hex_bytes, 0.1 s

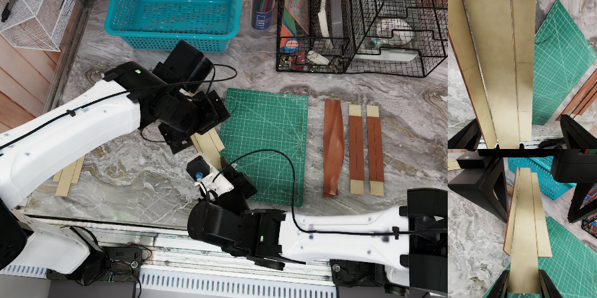R -36 614 197, -27 42 86, 83 -35 43, 29. L -60 595 276, 31 94 15, 84 -34 43, 86. Camera 721, -3 93 36, 100 4 0

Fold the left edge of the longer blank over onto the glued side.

8057FD8017B07FC750FFF80080582A8907F47F900D
